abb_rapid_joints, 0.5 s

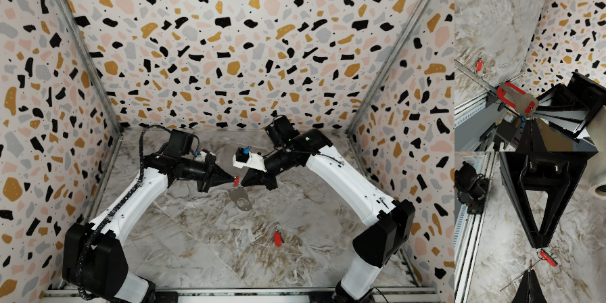R joints 32 103 105 -69 -40 -48, 281 2 253, -9 70 -71, 100 2 -10, 2. L joints -21 86 74 -38 58 -65, 291 48 262, 3 -92 -40, 36 -36 86, 2. Camera -115 75 875, 64 -2 -77, -1 -100 2
T_ROB_R: MoveAbsJ [32.1,103.3,105.4,-69.2,-39.6,-48.3], vmax, fine, tool0;
T_ROB_R: g_MoveTo 1.8;
T_ROB_L: MoveAbsJ [-20.5,86.4,74.4,-38.0,58.3,-64.9], vmax, fine, tool0;
T_ROB_L: g_MoveTo 2.0;

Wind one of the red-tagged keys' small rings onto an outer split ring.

T_ROB_R: MoveAbsJ [32.2,103.6,105.4,-69.1,-39.4,-48.6], vmax, fine, tool0;
T_ROB_R: g_MoveTo 0.0;
T_ROB_L: MoveAbsJ [-20.8,86.6,73.4,-36.5,56.4,-66.4], vmax, fine, tool0;
T_ROB_L: g_MoveTo 0.0;
